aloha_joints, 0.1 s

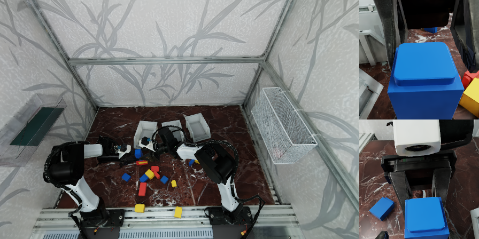R joints 43 116 67 21 -47 -18, 279 132 121, -8 94 -34, 100 6 -7, 50. L joints 6 105 46 -27 74 88, 284 169 79, 9 -96 -28, -100 -9 -1, 31. Camera -109 -68 886, 63 0 -78, -2 -100 -1
[0.101, 1.827, 0.801, -0.478, 1.287, 1.529, 0.33, 0.751, 2.020, 1.162, 0.359, -0.821, -0.317, 0.54]

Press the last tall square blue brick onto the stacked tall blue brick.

[0.101, 1.827, 0.802, -0.480, 1.287, 1.529, 0.55, 0.725, 1.869, 1.076, 0.280, -0.684, -0.336, 0.54]
